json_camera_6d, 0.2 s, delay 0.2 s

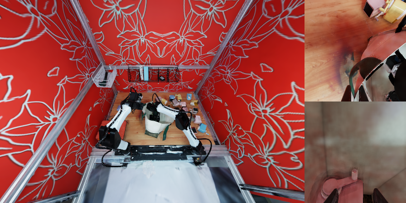R 13 227 883, -14 83 55, 99 13 5, 45. L -108 48 844, 28 13 95, 94 16 -30, 10. Camera 879, 1 -64 -77
{"right": {"position": [0.013, 0.227, 0.883], "rotation": [0.027, -0.548, 0.836, 0.990, 0.128, 0.052], "gripper": 0.045}, "left": {"position": [-0.108, 0.048, 0.844], "rotation": [0.188, -0.979, 0.078, 0.941, 0.156, -0.301], "gripper": 0.010}}

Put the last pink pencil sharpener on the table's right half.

{"right": {"position": [0.010, 0.224, 0.879], "rotation": [0.099, -0.551, 0.828, 0.987, 0.162, -0.011], "gripper": 0.046}, "left": {"position": [-0.108, 0.048, 0.844], "rotation": [0.187, -0.979, 0.076, 0.941, 0.156, -0.300], "gripper": 0.000}}
